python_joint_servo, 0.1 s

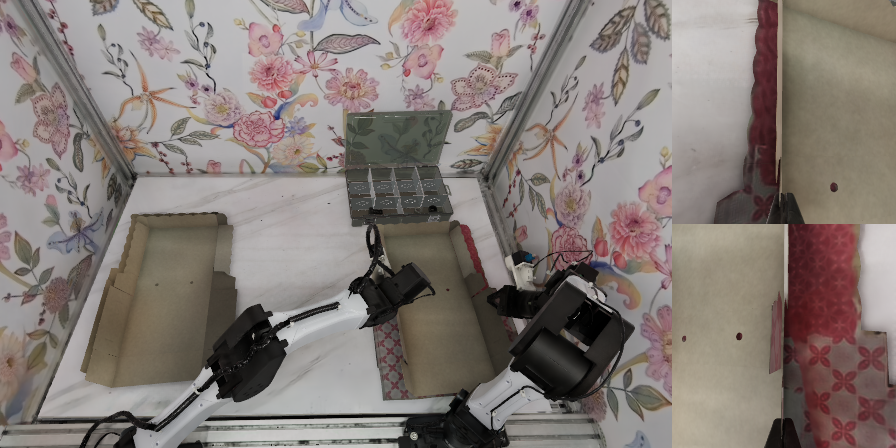R joints -50 96 54 -44 -37 -41, 260 -459 69, 51 35 -79, -3 -91 -42, 2. L joints -65 146 124 -32 -25 -64, 326 -226 61, 62 -29 -73, -1 -93 37, 2. Camera -108 -28 900, 60 -8 -79, -11 -99 2
right.servo_j([-0.875, 1.675, 0.939, -0.762, -0.641, -0.716])
right.gripper.move(0.002)
left.servo_j([-1.142, 2.549, 2.156, -0.559, -0.443, -1.122])
left.gripper.move(0.002)

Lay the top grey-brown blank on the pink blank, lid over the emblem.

right.servo_j([-0.874, 1.678, 0.938, -0.757, -0.631, -0.717])
right.gripper.move(0.000)
left.servo_j([-1.143, 2.549, 2.159, -0.555, -0.434, -1.128])
left.gripper.move(0.000)
